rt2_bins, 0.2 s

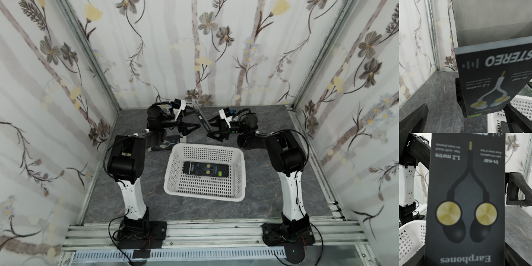R 390 28 213, -15 98 9, 99 16 -6, 70. L 419 82 254, 12 -99 4, -99 -12 2, 94. Camera -155 44 883, 61 3 -79, 2 -100 -2

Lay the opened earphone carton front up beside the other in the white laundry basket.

0 112 130 132 122 129 123 94 136 145 122 139 129 147 1
